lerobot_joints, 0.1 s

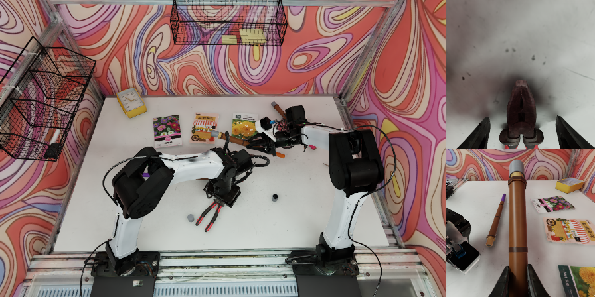R joints 9 114 70 -18 -71 -61, 376 -87 126, 2 96 -29, 100 -1 1, 19. L joints -54 116 78 -52 -1 -20, 217 10 17, 0 0 -100, -55 -83 0, 66. Camera -144 14 854, 57 -1 -82, -1 -100 1
{"right_j1.pos": 9.2, "right_j2.pos": 114.2, "right_j3.pos": 69.7, "right_j4.pos": -18.2, "right_j5.pos": -70.9, "right_j6.pos": -61.4, "right_grip.pos": 20, "left_j1.pos": -54.1, "left_j2.pos": 115.6, "left_j3.pos": 77.6, "left_j4.pos": -51.7, "left_j5.pos": -0.9, "left_j6.pos": -19.7, "left_grip.pos": 70}

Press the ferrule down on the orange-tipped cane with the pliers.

{"right_j1.pos": 9.2, "right_j2.pos": 114.2, "right_j3.pos": 69.7, "right_j4.pos": -18.2, "right_j5.pos": -70.9, "right_j6.pos": -61.4, "right_grip.pos": 0, "left_j1.pos": -54.2, "left_j2.pos": 115.6, "left_j3.pos": 77.1, "left_j4.pos": -51.2, "left_j5.pos": -1.3, "left_j6.pos": -19.8, "left_grip.pos": 71}
